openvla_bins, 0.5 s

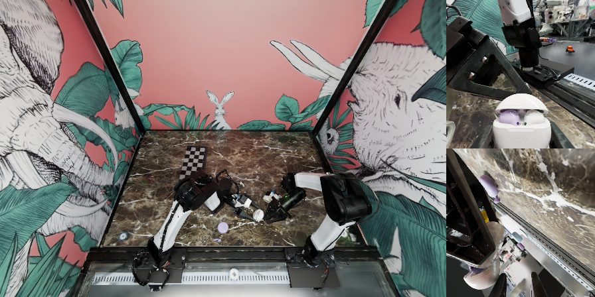R 190 306 781, -75 66 6, 63 68 39, 21. L 146 292 805, 85 43 -31, -52 74 -42, 49. Camera 880, 1 -63 -77

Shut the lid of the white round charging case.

128 128 127 127 129 128 58 128 128 128 128 128 128 20
